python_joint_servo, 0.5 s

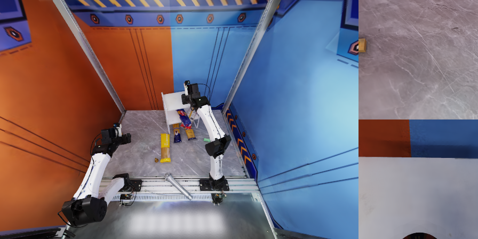R joints 23 115 135 -50 5 3, 514 -115 393, 84 23 -49, 27 -96 1, 38. L joints 8 53 48 -38 1 0, 284 345 211, 72 10 -69, 14 -99 0, 87. Camera -127 -67 890, 65 0 -76, -1 -100 -1
right.servo_j([0.396, 2.003, 2.351, -0.872, 0.090, 0.053])
right.gripper.move(0.038)
left.servo_j([0.148, 0.925, 0.833, -0.659, 0.016, 0.007])
left.gripper.move(0.087)

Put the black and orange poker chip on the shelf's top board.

right.servo_j([0.404, 2.079, 2.320, -0.797, -0.006, 0.006])
right.gripper.move(0.000)
